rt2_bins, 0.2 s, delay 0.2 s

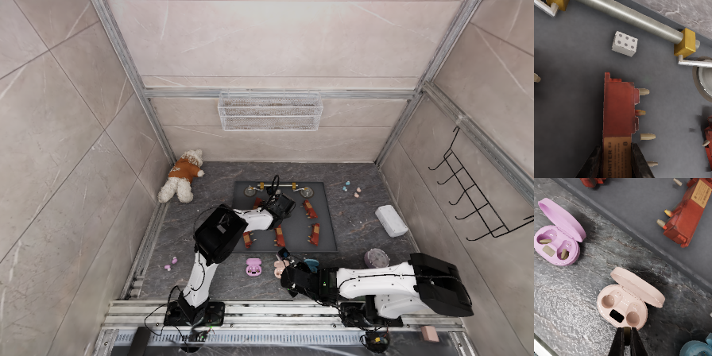R 125 -20 63, 48 36 -80, 61 -79 2, 6. L 416 -1 35, 66 -14 -73, 16 -93 33, 23. Camera -121 62 902, 64 0 -77, 0 -100 1

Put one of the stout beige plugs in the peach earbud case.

0 128 128 129 129 128 129 255 128 128 128 128 128 128 206
